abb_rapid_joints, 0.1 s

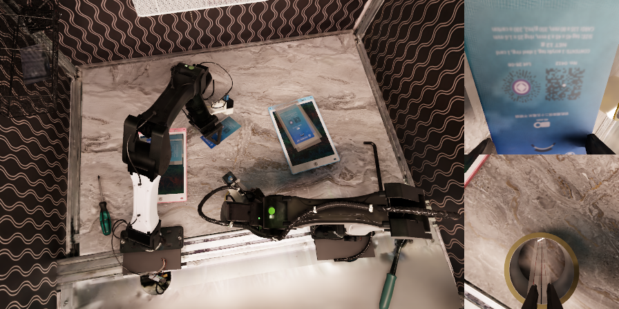R joints 84 88 57 -40 20 45, 92 14 95, 37 27 -89, 57 -82 -1, 10. L joints -23 130 110 -87 24 35, 316 96 77, -42 -26 -87, -71 -51 49, 75. Camera -25 36 918, 31 -1 -95, -7 -100 -2
T_ROB_R: MoveAbsJ [84.4,87.8,57.4,-40.4,19.8,45.5], vmax, fine, tool0;
T_ROB_R: g_MoveTo 9.6;
T_ROB_L: MoveAbsJ [-23.2,129.9,109.5,-87.0,24.2,35.4], vmax, fine, tool0;
T_ROB_L: g_MoveTo 74.9;

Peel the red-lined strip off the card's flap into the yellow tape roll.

T_ROB_R: MoveAbsJ [84.3,88.1,57.7,-41.5,20.5,45.1], vmax, fine, tool0;
T_ROB_R: g_MoveTo 2.6;
T_ROB_L: g_MoveTo 61.8;
